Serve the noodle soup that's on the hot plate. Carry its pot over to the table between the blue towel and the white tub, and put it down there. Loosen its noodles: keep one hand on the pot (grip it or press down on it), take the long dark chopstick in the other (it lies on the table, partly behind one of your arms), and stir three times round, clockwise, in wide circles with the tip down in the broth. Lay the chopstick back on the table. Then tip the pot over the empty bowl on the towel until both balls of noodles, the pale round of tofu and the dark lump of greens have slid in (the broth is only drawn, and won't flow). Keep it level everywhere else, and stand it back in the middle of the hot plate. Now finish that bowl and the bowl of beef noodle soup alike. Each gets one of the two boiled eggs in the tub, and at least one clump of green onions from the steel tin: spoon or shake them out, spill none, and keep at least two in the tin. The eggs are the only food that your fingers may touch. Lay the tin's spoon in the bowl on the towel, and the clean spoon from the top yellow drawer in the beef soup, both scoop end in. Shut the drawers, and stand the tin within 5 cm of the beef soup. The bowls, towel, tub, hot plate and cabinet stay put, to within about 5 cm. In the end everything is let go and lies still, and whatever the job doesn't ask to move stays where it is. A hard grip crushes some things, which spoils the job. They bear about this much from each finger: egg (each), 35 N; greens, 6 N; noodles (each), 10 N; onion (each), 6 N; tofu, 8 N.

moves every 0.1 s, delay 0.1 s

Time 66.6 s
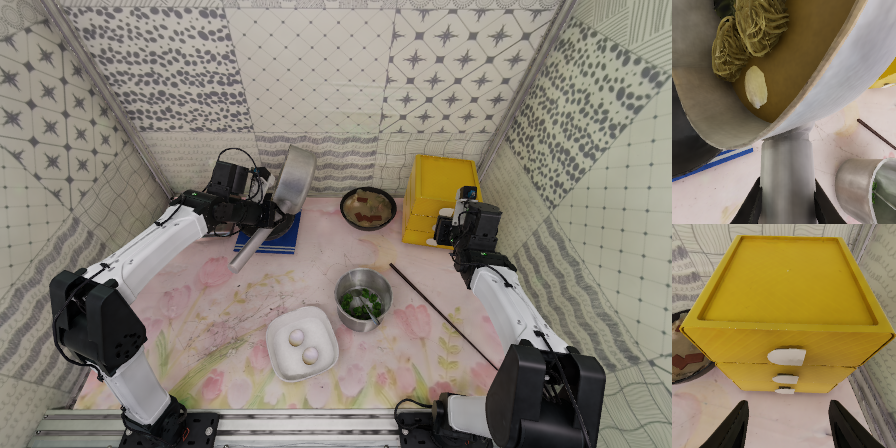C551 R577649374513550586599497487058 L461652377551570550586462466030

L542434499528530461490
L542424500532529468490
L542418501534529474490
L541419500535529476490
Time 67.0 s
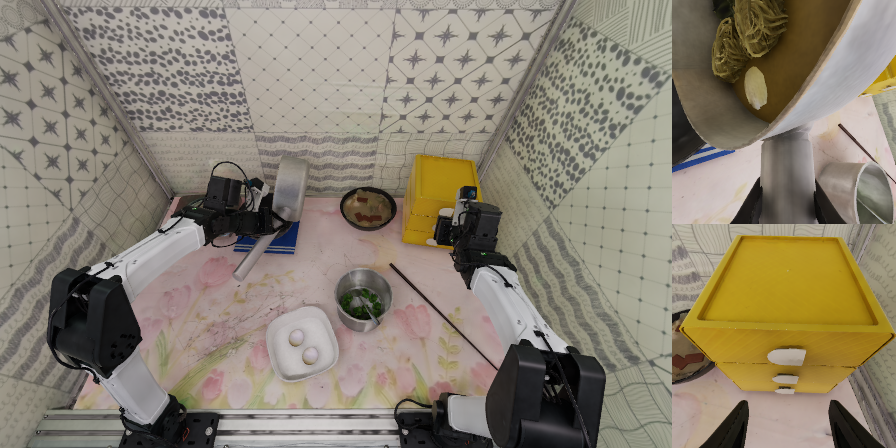C551 R577649374513550586599497487058 L461657377561563548579446471030

L540424498534530478490
L538430496532529480490
L537436496530528481490
L532442493530529476490
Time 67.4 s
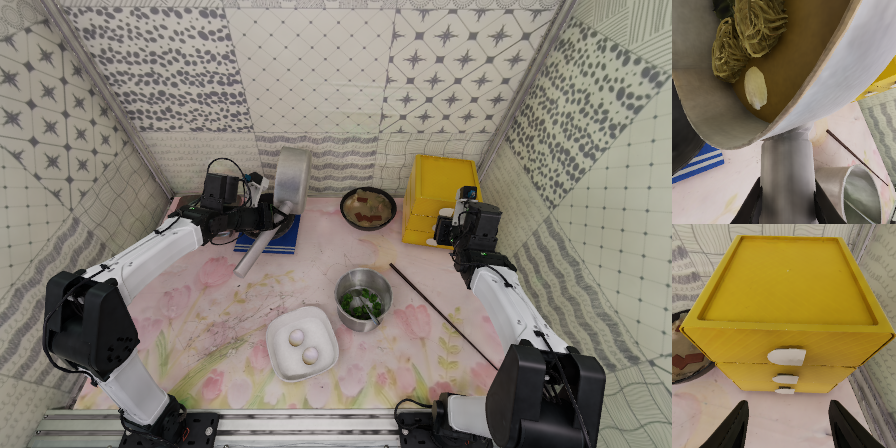C551 R577649374513550586599497487058 L463652377565557550575444466030

L525448490529529470490
L518452487528528466490
L509456484524527465490
L503458483523525465490
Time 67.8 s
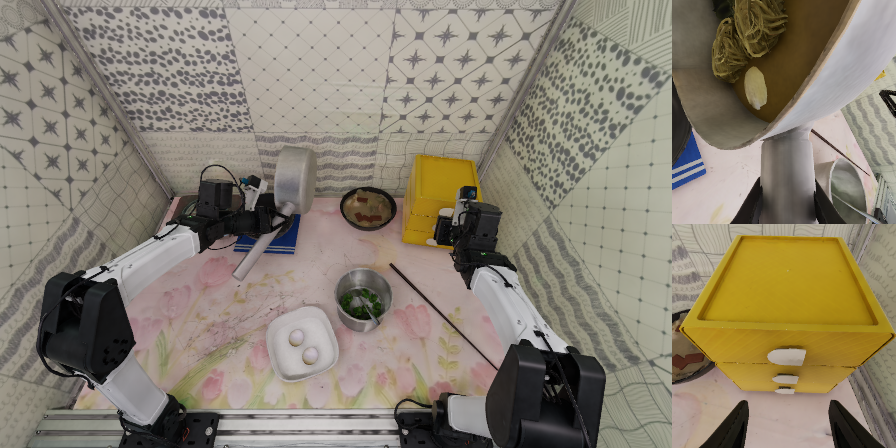C551 R577649374513550586599497487058 L464652375576545546564435458030

L500459481522524467490
L498460479523524469490
L499461477524524471490
L499464476525524473490
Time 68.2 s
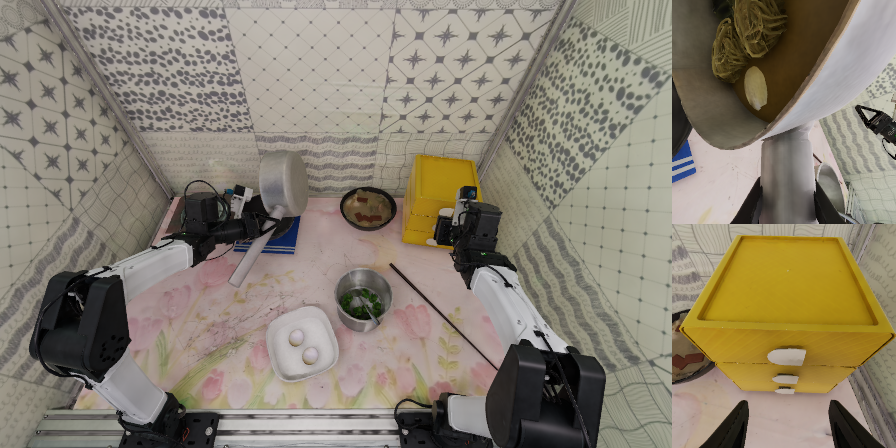C551 R577649374513550586599497487058 L458655375582531548550421464030

L501465477525523476490
L500468479524521480490
L503469482523519486490
L506472485521516492490
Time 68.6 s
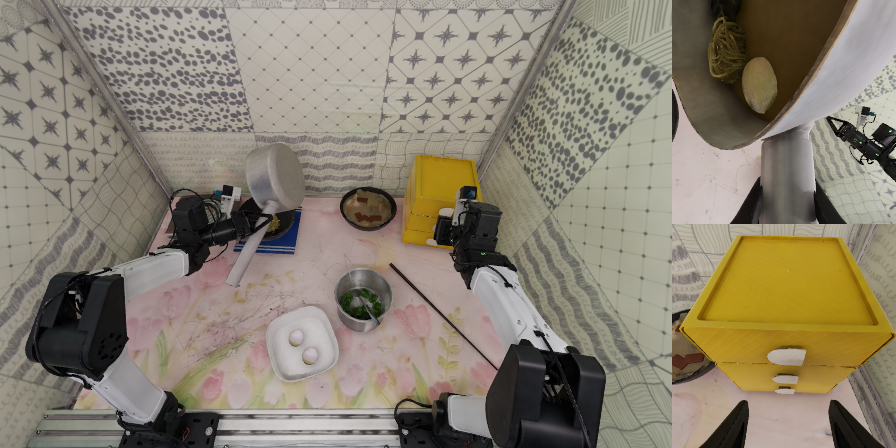C551 R577649374513550586599497487058 L455649375586513549535415461030

L515476489520514500490
L521477491518513505490
L526474494518512510490
L532469497519510515490
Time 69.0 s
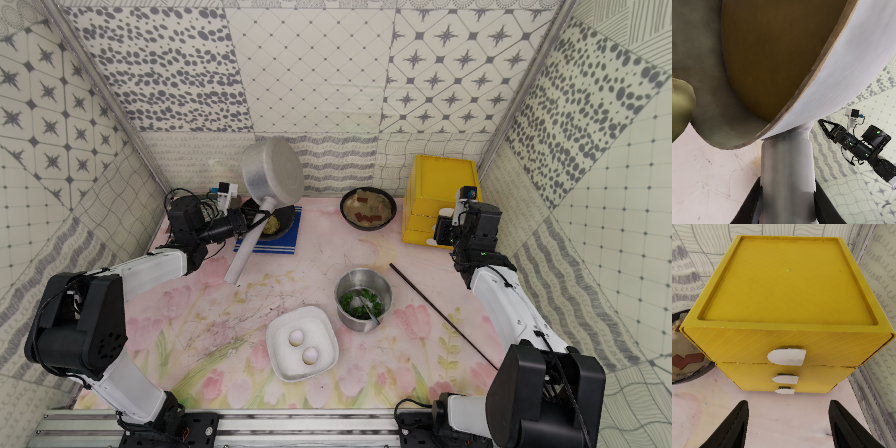C551 R577649374513550586599497487058 L455646376587512548534415460030

L533471498519509518490
L531477500517508520490
L527487503513506521490
L523496506508504522490
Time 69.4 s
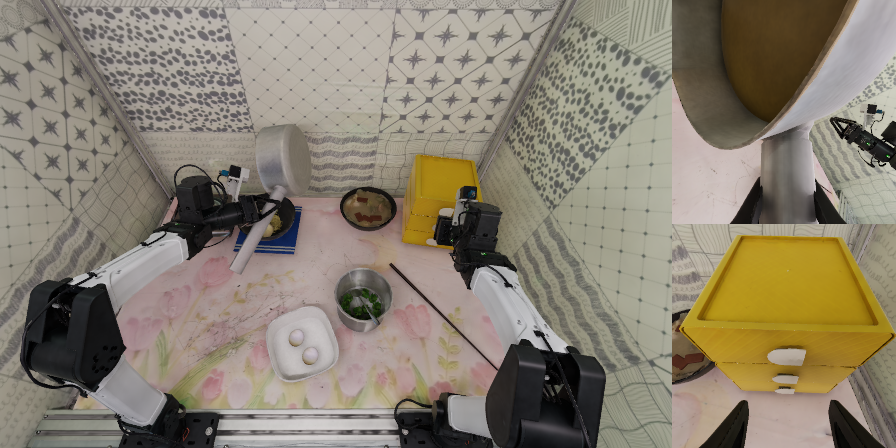C551 R577649374513550586599497487058 L462637377583524551549426454030

L519503508505502522490
L518507510503501523490
L517510513502501523490
L518514516500501523490
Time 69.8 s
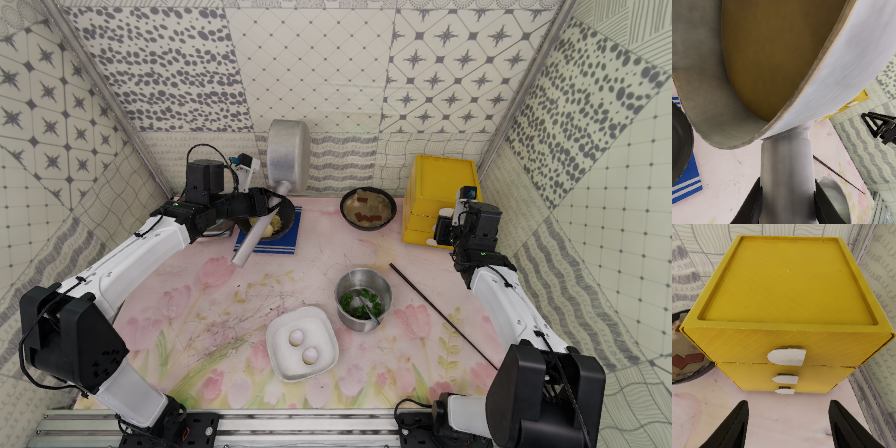C551 R577649374513550586599497487058 L464634377570545556570442459030

L516520520499500522490
L515527521497499522490
L510533519495497523490
L507536519493496523490
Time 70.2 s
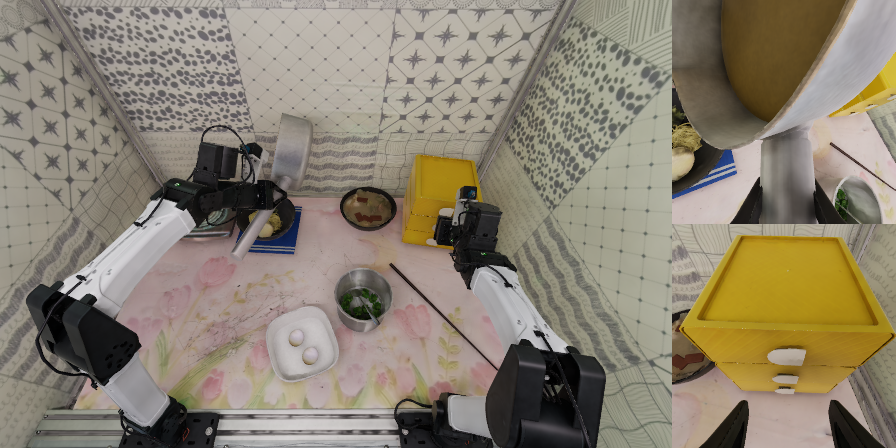C551 R577649374513550586599497487058 L464631378552561560586463464030

L503537518493495523490
L501536518493494522490
L499535517494494521490
L500534516495494518490
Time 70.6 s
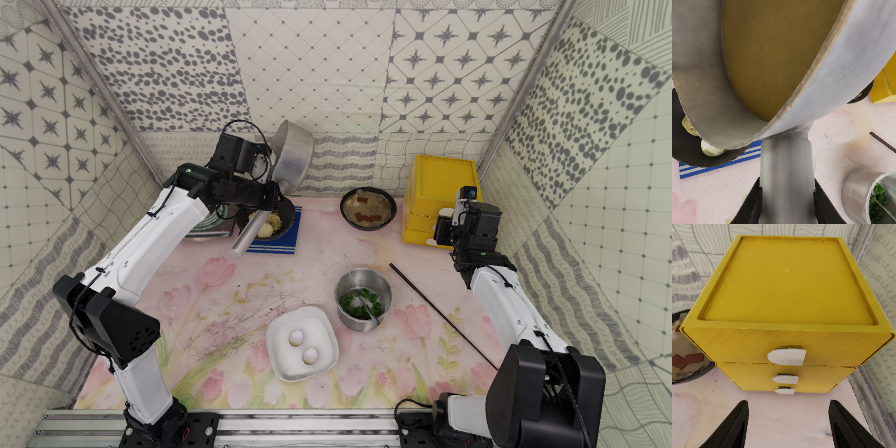C551 R577649374513550586599497487058 L461634378529575559595485472030

L501534517495494515490
L502534517495494514490
L503535518495493513490
L503536517495493514490
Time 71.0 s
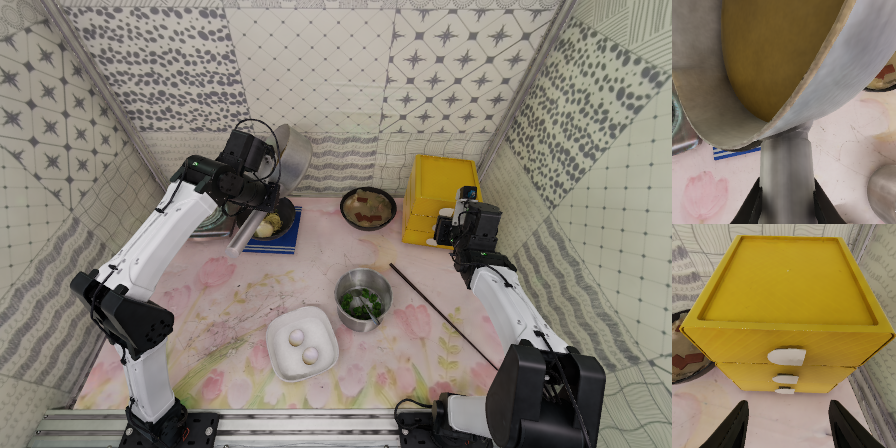C551 R577649374513550586599497487058 L457635377514580558597501475030

L504538516495493513490
L503538515495493512490
L503539515495493511490
L503538516495493508490
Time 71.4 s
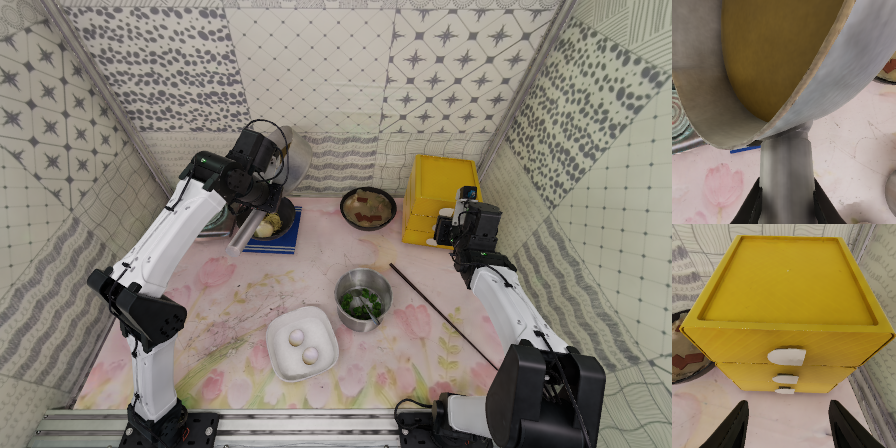C551 R577649374513550586599497487058 L456635377505582557597511476030

L504537518496493506490
L505536518497493504490
L506536519497493504490
L507535519497493503490
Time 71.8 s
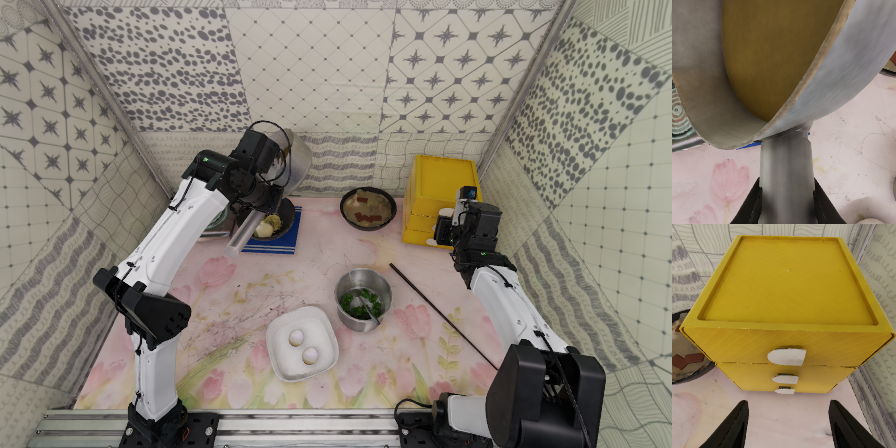C551 R577649374513550586599497487058 L456635376501583556596515476030

L507534518497493502490
L506529514498494501490
L504520510499496500490
L503509508
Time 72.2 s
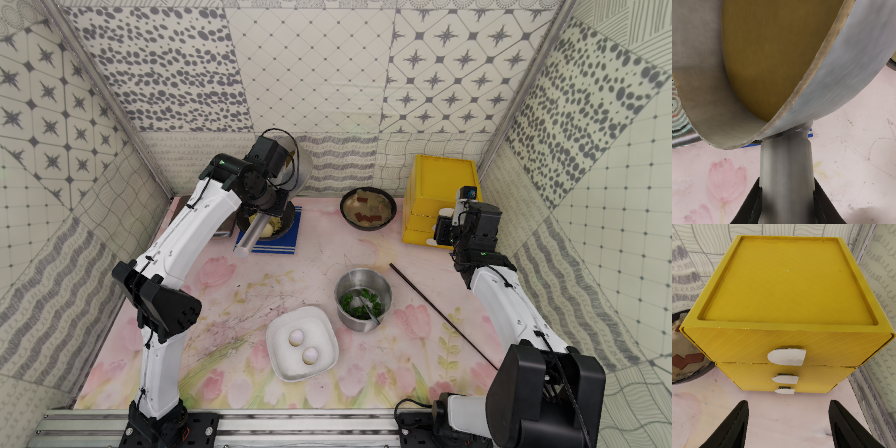C551 R577649374513550586599497487058 L457643379496585553596517480030

L502502507503498499490
L502500507503499500490
L502500507503500500490
L503498507503500499490
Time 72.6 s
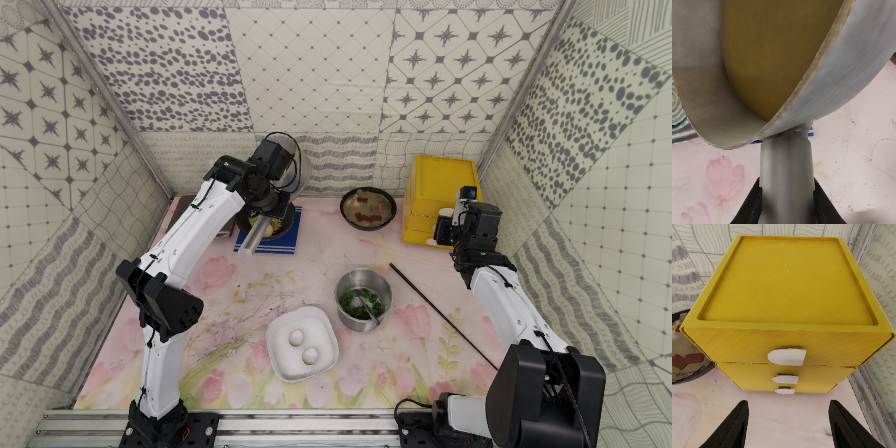C551 R577649374513550586599497487058 L456645379495585552597517481030

L503498507503500499490
L504498507503501498490
L504498507503501499490
L504497507503501498490
L504496507504501498490
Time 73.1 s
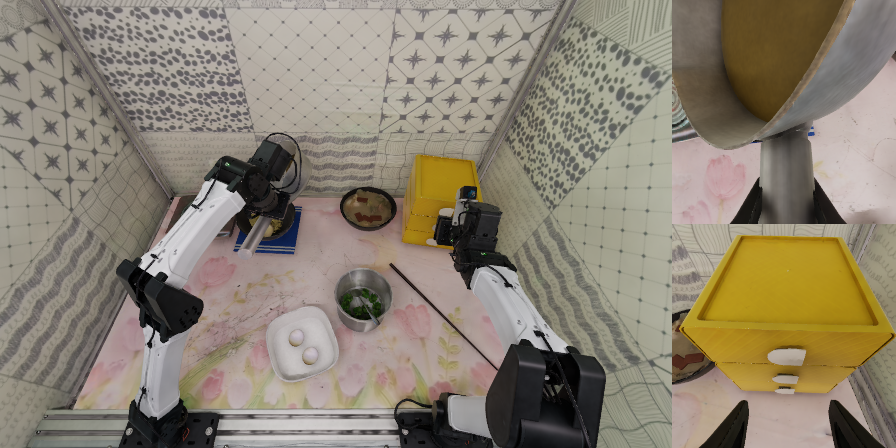C551 R577649374513550586599497487058 L456645379494585552597518482030

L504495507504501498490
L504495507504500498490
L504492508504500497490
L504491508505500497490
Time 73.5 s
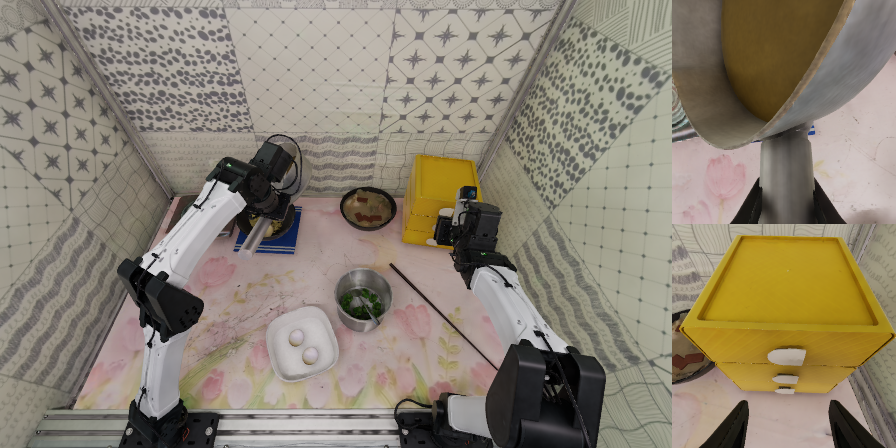C551 R577649374513550586599497487058 L456646379494586551596518481030

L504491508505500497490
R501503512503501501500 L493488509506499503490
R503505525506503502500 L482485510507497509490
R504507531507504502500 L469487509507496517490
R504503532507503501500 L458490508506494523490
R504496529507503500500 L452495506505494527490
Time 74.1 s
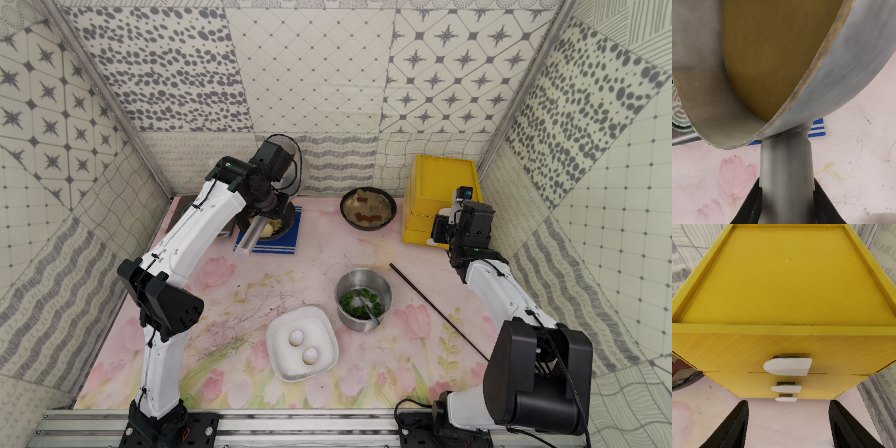C551 R577655380513550585599499486058 L453645380487584553594527481030

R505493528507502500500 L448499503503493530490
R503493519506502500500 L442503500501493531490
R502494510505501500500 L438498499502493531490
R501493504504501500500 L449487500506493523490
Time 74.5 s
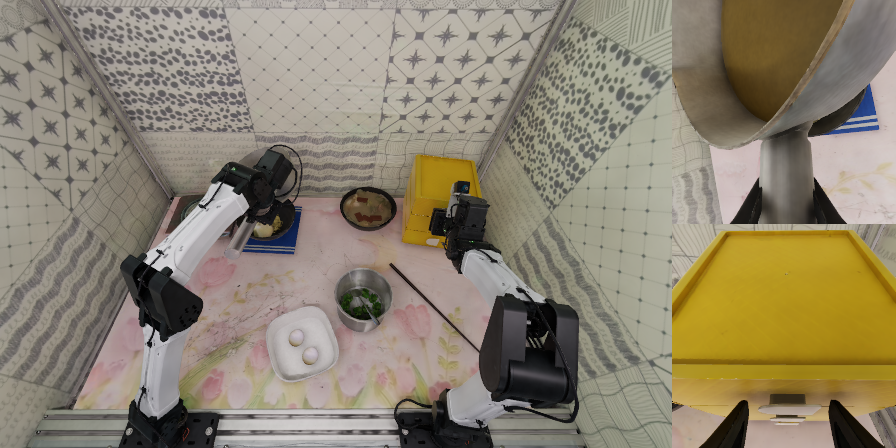C551 R578655387514548587599499484058 L442651381466579551584550479030

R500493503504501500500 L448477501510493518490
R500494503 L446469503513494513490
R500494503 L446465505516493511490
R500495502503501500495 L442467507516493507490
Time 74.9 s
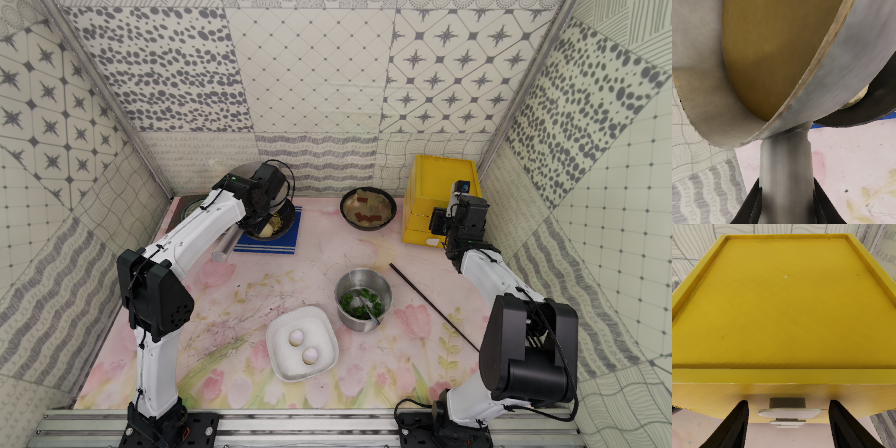C551 R579655387514547587599499484058 L431658381455576547575561473030

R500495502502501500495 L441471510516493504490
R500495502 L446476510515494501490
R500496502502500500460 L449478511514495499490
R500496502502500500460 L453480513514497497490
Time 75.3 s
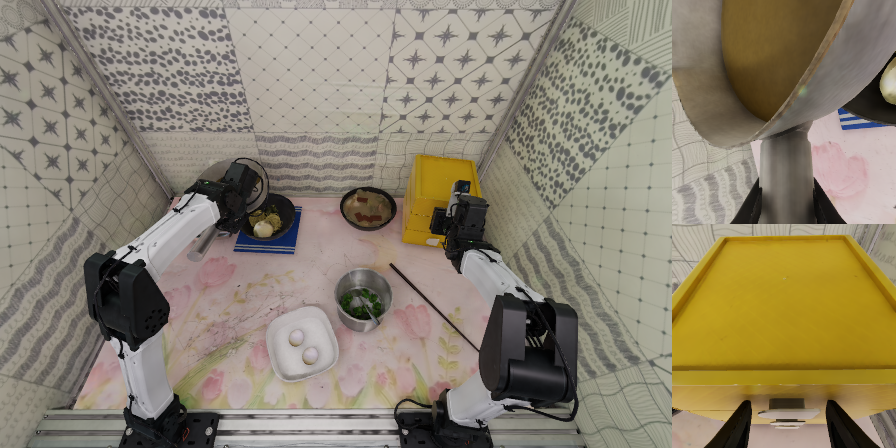C551 R579655388515546587599500483045 L415658383451572548572565477030

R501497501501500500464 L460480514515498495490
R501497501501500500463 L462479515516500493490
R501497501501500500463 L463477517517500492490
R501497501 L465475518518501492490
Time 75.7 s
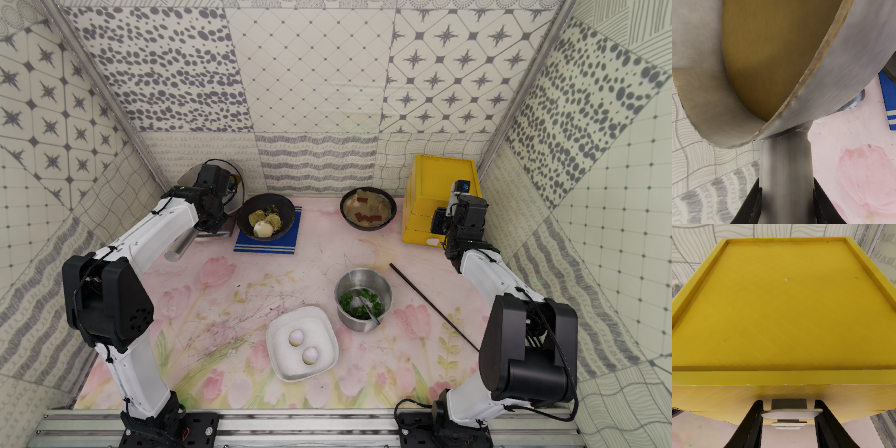C551 R578655388515546588599500484037 L400661384449572547572566477030

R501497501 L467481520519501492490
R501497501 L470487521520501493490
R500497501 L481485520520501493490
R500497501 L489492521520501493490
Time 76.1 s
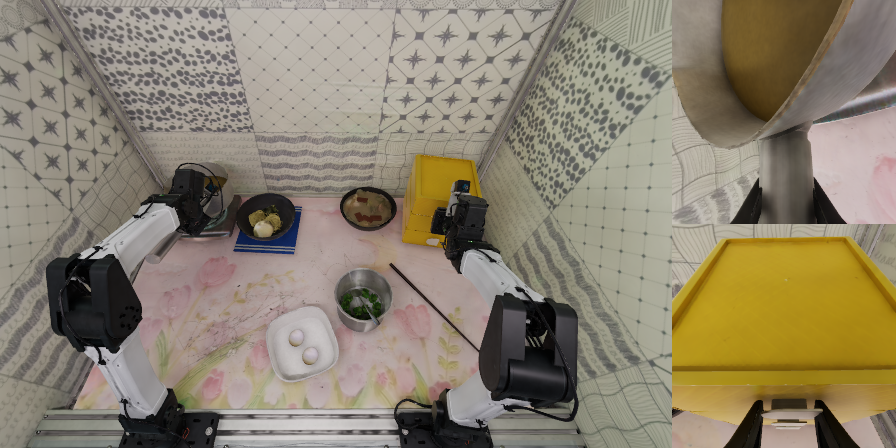C551 R578655388515546588599500484037 L386666385450572548572565478030

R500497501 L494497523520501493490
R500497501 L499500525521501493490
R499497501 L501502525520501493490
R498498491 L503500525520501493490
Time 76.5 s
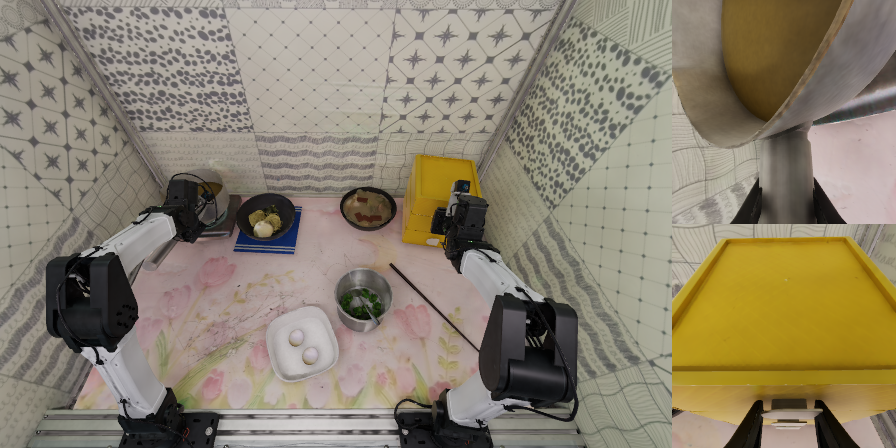C551 R578655388515546588599500484037 L382673385449571549571566478030

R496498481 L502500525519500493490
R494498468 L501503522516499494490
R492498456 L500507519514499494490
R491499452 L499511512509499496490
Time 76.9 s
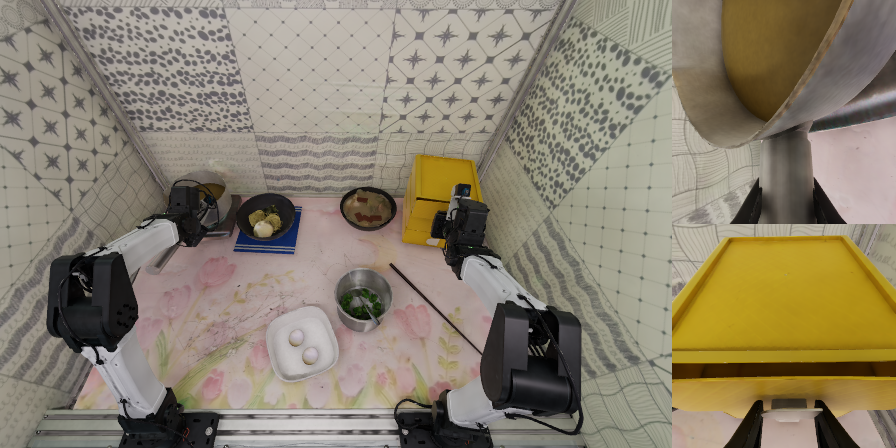C551 R578655383515545588599500484037 L382676386449569551571567479030

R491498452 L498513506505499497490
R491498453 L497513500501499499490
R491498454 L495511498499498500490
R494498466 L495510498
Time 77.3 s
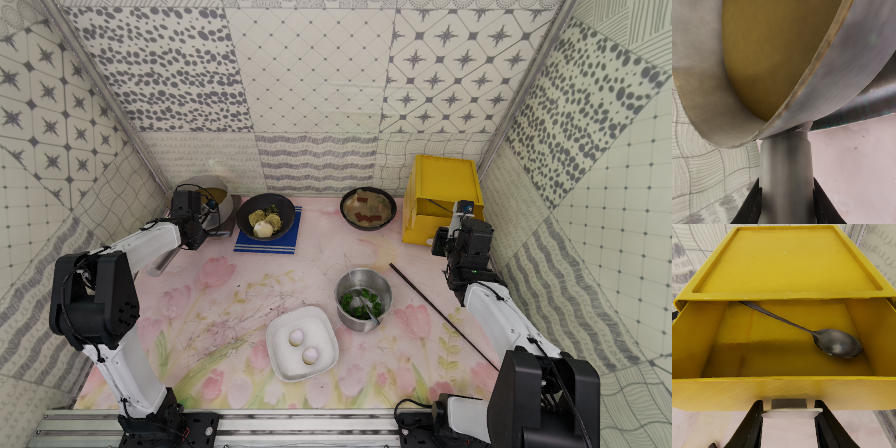C551 R575655371515545588599499484037 L382680385449570551569568476030

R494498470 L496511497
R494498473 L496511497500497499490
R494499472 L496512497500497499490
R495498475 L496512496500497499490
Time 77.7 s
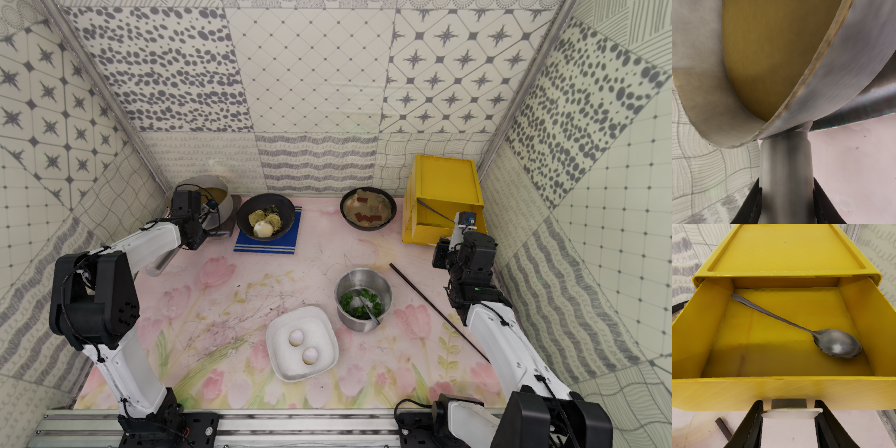C551 R574655361515545588599499484037 L381679386449569551568569475030

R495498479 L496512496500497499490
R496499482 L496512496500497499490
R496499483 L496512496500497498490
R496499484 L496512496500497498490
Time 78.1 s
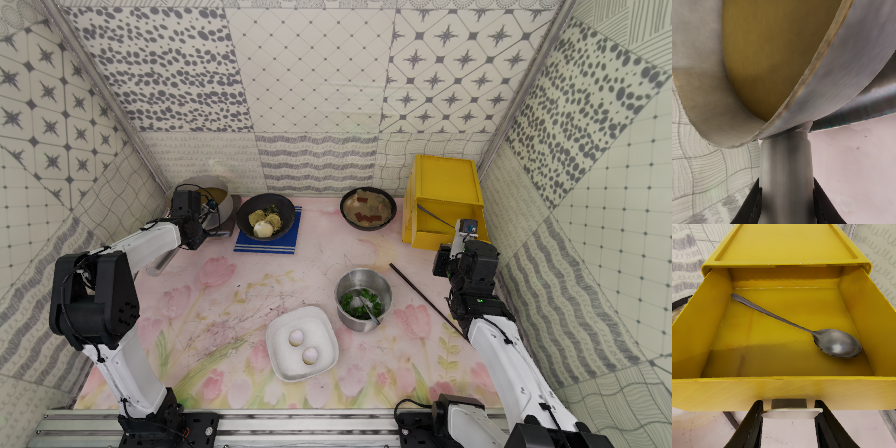C551 R573654356515545588599499484037 L381679386449569551568569475030

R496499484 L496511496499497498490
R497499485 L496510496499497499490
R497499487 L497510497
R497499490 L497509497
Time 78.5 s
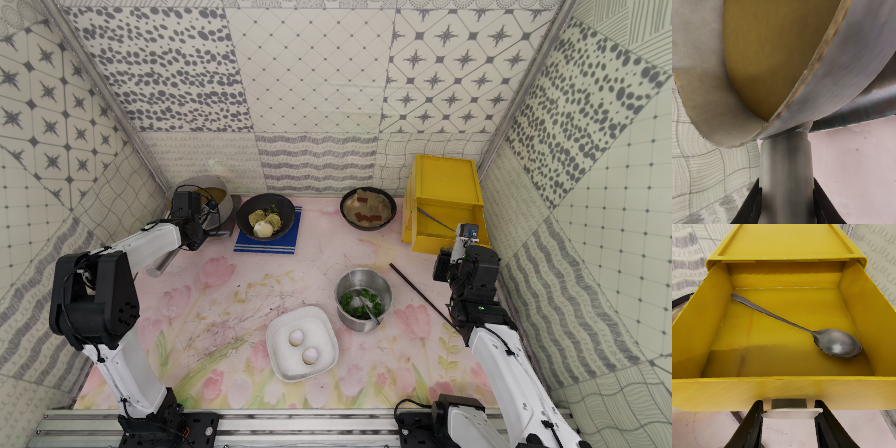C551 R572654353515545588599499484037 L381680386448569551569569477030

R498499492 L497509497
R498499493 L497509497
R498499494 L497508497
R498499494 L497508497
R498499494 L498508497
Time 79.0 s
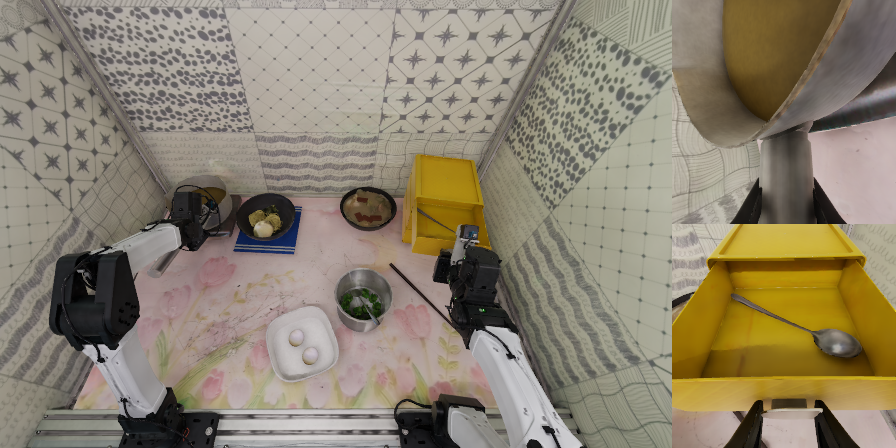C551 R572654352515545588599499484037 L381680386448569551569569478030

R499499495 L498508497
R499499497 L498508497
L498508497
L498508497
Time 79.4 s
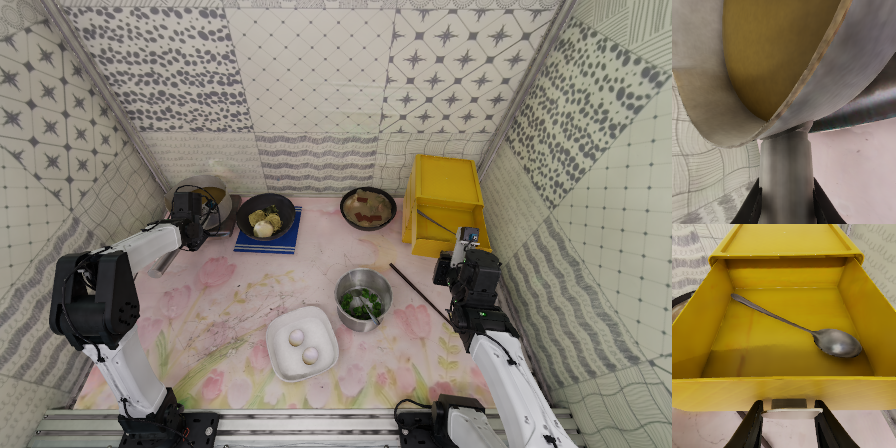C551 R572654351515545588599499483037 L381680386448568551569569478030

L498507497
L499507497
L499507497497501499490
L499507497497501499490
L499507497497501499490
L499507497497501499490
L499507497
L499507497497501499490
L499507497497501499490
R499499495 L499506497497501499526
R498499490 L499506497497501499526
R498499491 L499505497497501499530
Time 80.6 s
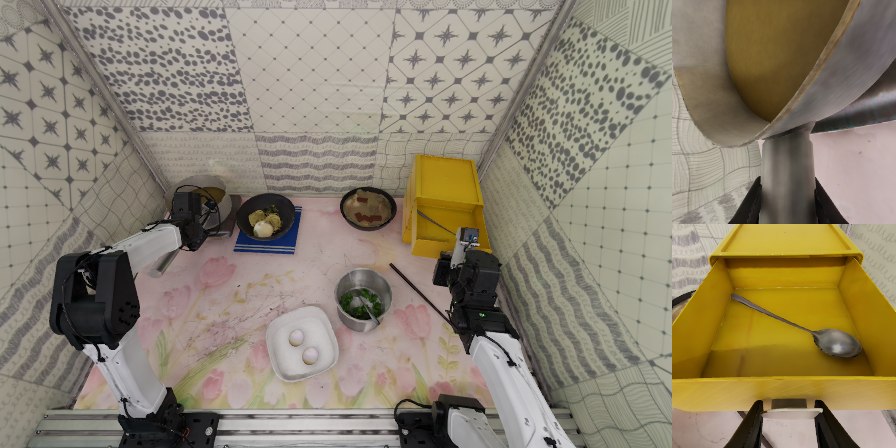C551 R571654350515545588599499483037 L379679386446566552569570483043

R499499495 L510511492491506498508
R500499500500500500514 L515510493490507498506
R500499501501500500511 L517509492489508498500
R500499501501500500518 L526500484489508498500
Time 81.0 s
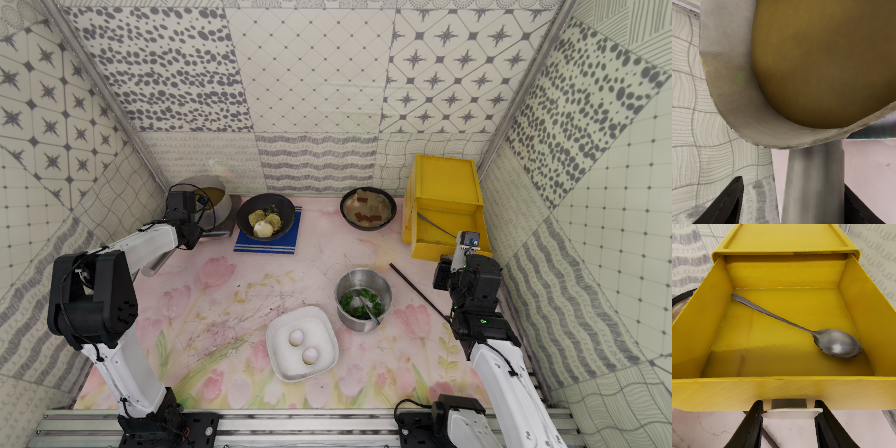C551 R571653348515544589599500483043 L376678387443563552569571489063

R500507499497500500508 L534490477489509498500
R500516498493500500505 L534490476489509498500
R499510491491499500500 L539480470488510498500
R498502485491498499500 L542474467489510497500
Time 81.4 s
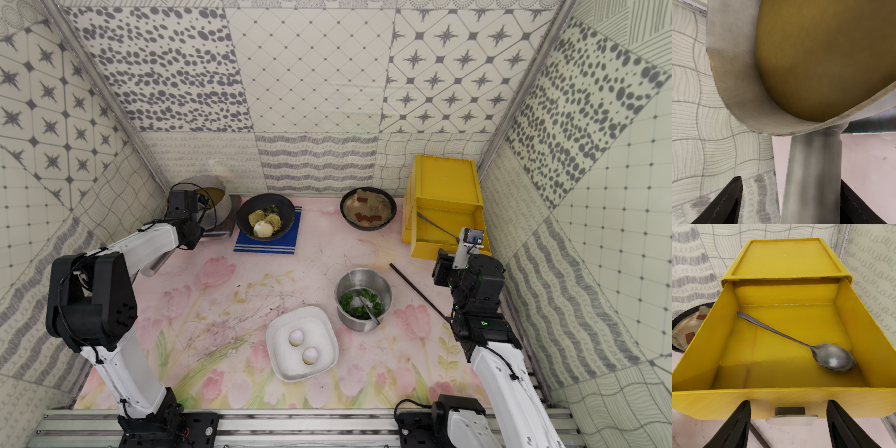C551 R571650349515540591599501483055 L377675385441563551569572491064

R497491480492496499500 L546469463489510497500
R498491483494497498500 L539479468488510497500
R498496488490493497496 L542488464485509495500
R499502492486491496500 L545495461482508493500
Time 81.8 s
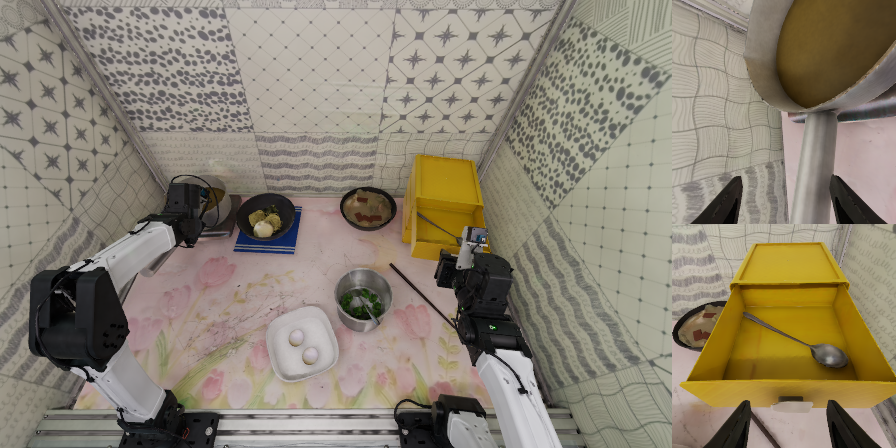C551 R570645345513541590599500485055 L383663381441560554569572495064

R499501494484488495500 L551493457481508491500
R497500494484486495500 L556494453482506488500
R496503494483485495500 L555499448481504486500
R495505493482484496500 L555508443480502485500
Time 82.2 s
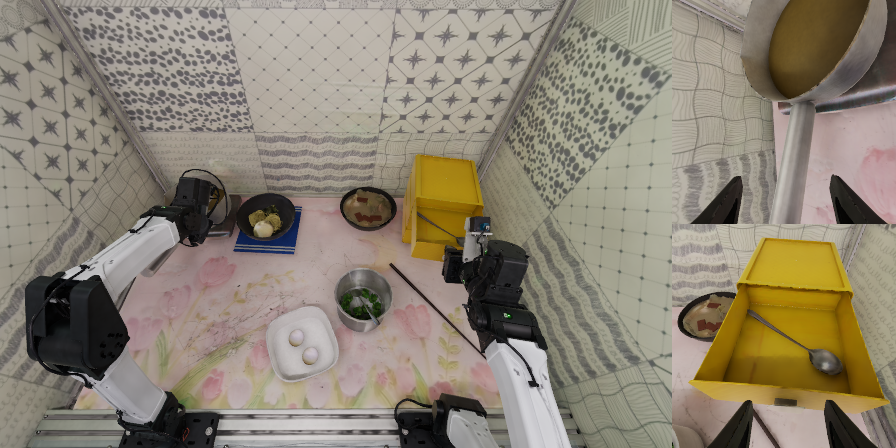C551 R571640346508548587600494494052 L393658377444564552574568496064

R494509492485488497500 L544513448479504488500
R494510493486488497493 L544513446479503488500
R495510494485487497493 L547510444479502486500
R497505497484486496500 L554508441480502484500
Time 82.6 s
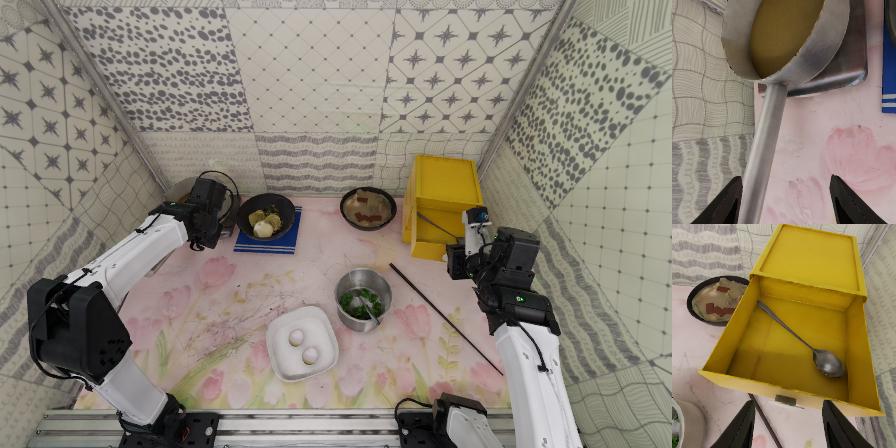C551 R570638346501556583599490506047 L402658370447571547580560500064

R497505496487489497500 L545508446480504486500
R496509497487488498500 L542511442479503487494
R497513500486487498500 L543509439479501486494
R499512505484486497500 L548507435479501484500
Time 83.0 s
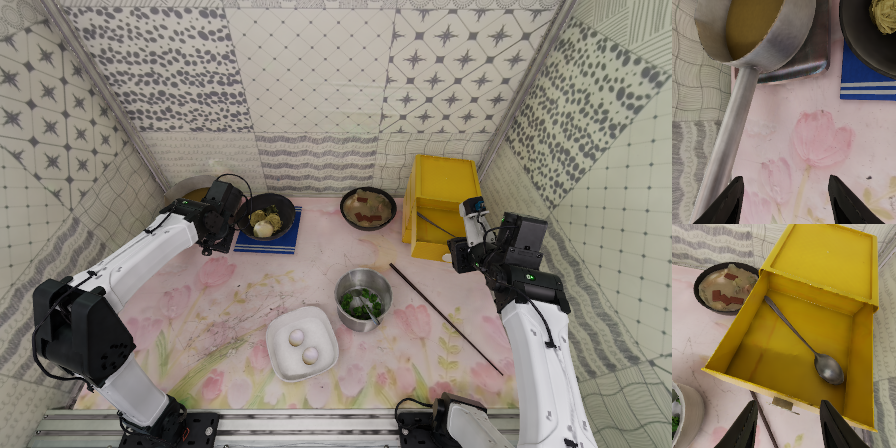C551 R571637349496563577598487516045 L412659364453577543586551503061

R497511501487489498500 L541505442480503487500
R497512502487488498494 L538508439479502487500
R497514505487488498494 L539509436478501487500
R499515513485486498500 L544510432478501486500
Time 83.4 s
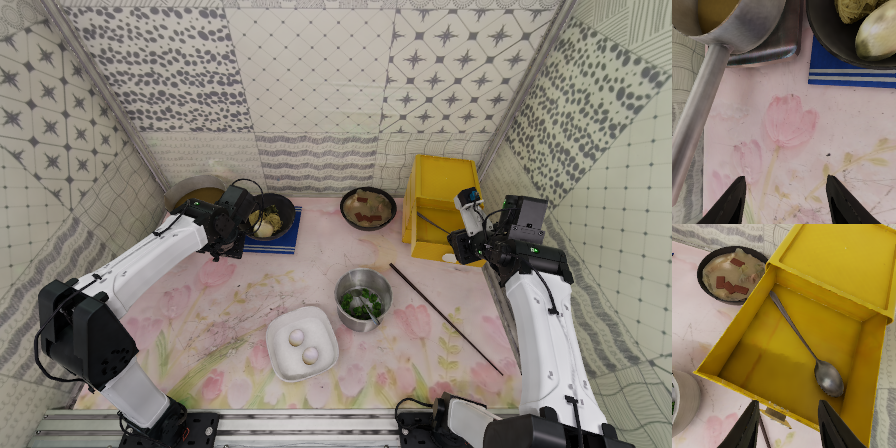C551 R571637353491570571595485527041 L422661358460583539591540508059

R498516506488489499500 L537507438479503489500
R497514497490492500500 L522504445480505493500
R496513497490491500500 L522506443479503493500
R498511506488489499500 L529509437479502491500
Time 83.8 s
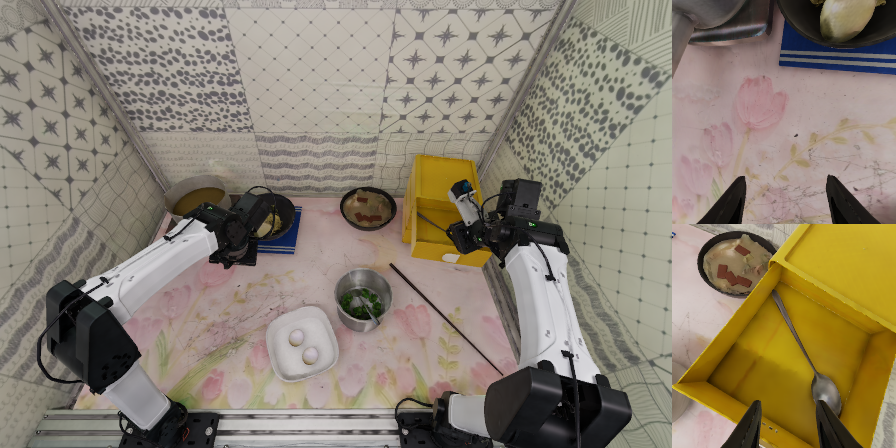C551 R572639358488575564592484536040 L431663353468588536595531511059

R499513514486487498500 L537513430478502488500
R497516506487489499500 L529512434478504491500
R495516494489492501500 L516509441478505495500
R495514494488491500495 L517512441479504495500
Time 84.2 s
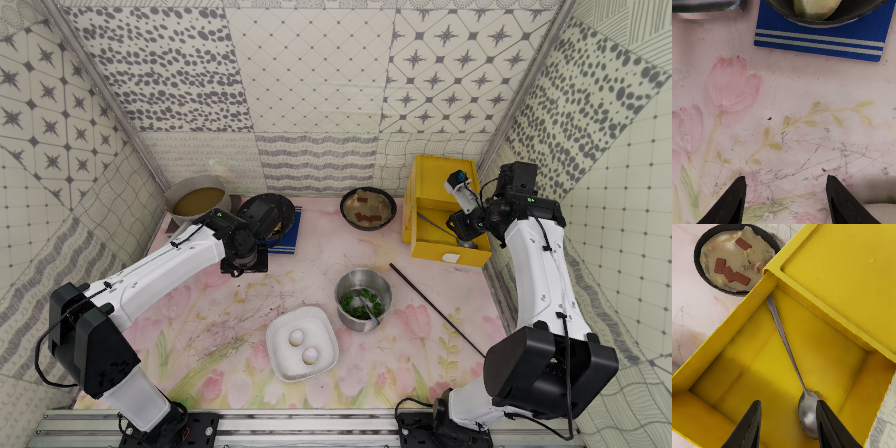C551 R573640365486580559588483544040 L440665347476591533597520515059

R496513504486489499495 L524517434478503493500
R498514513485487499500 L532522428477502491500
R496519504485489500500 L525516435478504493500
R495524497484489500500 L524515436479503492500
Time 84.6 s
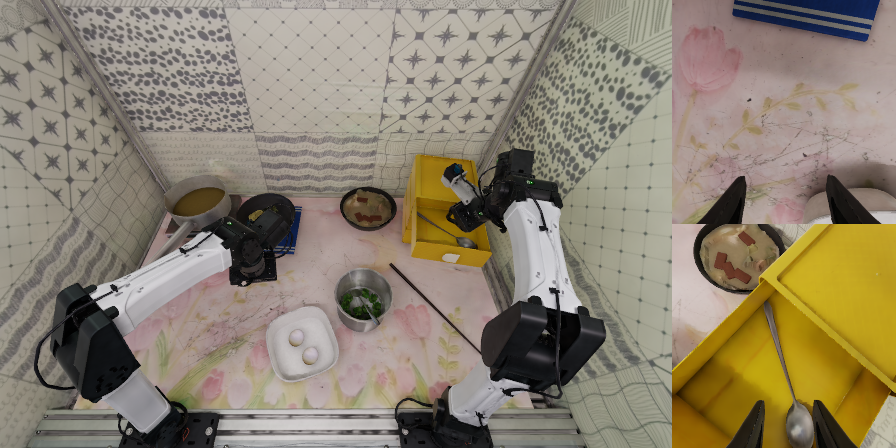C551 R574640372484583553584483552035 L447669341482594529597513519059

R495525496484488499500 L525516435480502492500
R496526503484487498500 L530520430479502491500
R496525499485490499500 L523515436480504494500
R496529493485491499500 L521514437480503493500
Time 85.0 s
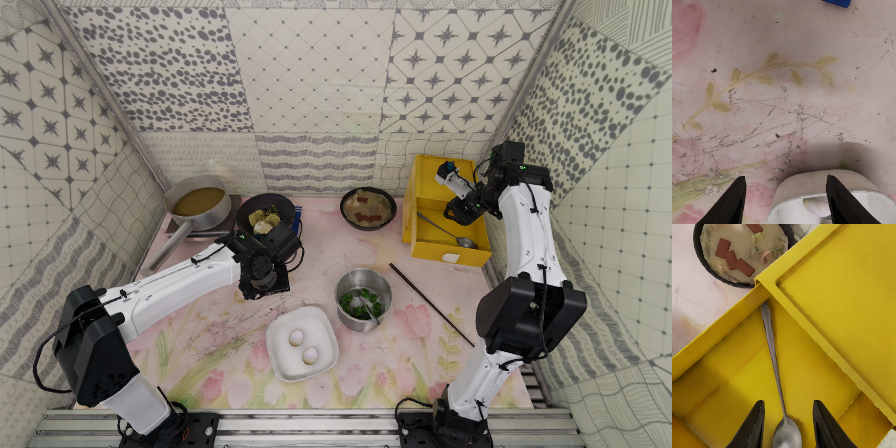C551 R574644377482587546578484560035 L456674334490596526597503524059

R497527489486492500500 L520514437480502493500
R498526491487492500500 L521516434480502494500
R498526492488493500500 L520514435480504495500
R497522489489495500500 L514511440481504496500
